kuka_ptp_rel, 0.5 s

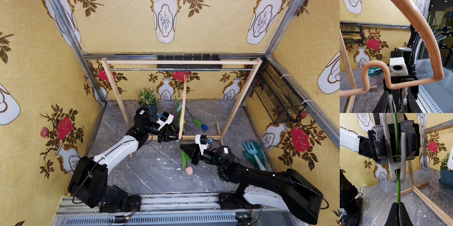R joints 46 66 17 55 -23 14, 197 -11 246, 37 93 9, 92 -35 -18, 3. L joints -28 82 54 28 80 -3, 216 4 324, -31 -95 0, -95 31 6, 25. Camera -129 62 894, 64 -2 -77, -2 -100 1

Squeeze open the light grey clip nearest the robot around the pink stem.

R: PTP_REL {A1 0.43, A2 0.92, A3 -0.27, A4 1.18, A5 0.41, A6 -0.04}
R: GRIP(0.0)
L: PTP_REL {A1 0.00, A2 -0.10, A3 0.00, A4 0.00, A5 -0.04, A6 0.00}
L: GRIP(24.5)
